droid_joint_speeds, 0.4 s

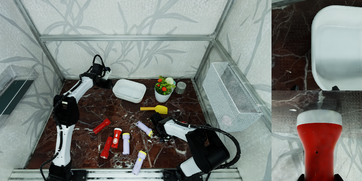R joints 27 86 37 -41 57 -92, 254 -333 82, 39 -74 -55, 88 48 -2, 32. L joints -13 136 122 -43 13 0, 567 129 116, 46 -35 -81, -36 -91 19, 38. Camera -119 -62 880, 64 0 -77, 0 -100 -1

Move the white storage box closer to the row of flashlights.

[-0.01, 0.07, -0.06, 0.14, 0.00, -0.01, 1.00, 0.00, 0.00, 0.00, 0.00, 0.00, 0.00, 0.58]
